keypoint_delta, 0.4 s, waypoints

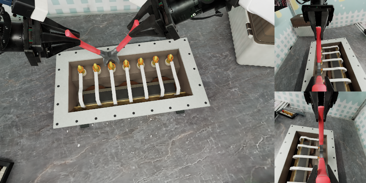R -5 306 298, -87 48 -9, -20 -18 96, 15. L -138 308 272, 93 28 23, 18 18 -97, 15. Camera 565, 1 91 42, 100 -1 0

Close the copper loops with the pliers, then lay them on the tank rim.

R500511503496495512501501483 L500508499497498515502504486
